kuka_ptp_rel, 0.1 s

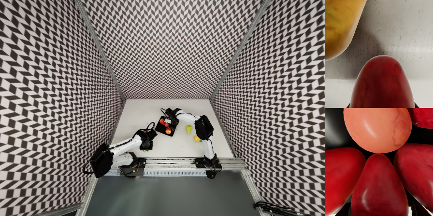R joints 40 121 94 -63 -1 -19, 306 -44 47, -2 -1 -100, 85 -53 -1, 57. L joints -45 66 34 -58 -1 -48, 110 195 45, 0 0 -100, 3 -100 0, 51. Camera -118 59 882, 63 1 -78, 0 -100 -1

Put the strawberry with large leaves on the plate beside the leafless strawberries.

R: PTP_REL {A1 -0.41, A2 -0.91, A3 1.26, A4 -1.87, A5 -0.05, A6 3.21}
R: GRIP(60.5)
L: PTP_REL {A1 0.62, A2 0.67, A3 3.57, A4 -1.81, A5 0.09, A6 4.46}
L: GRIP(47.9)
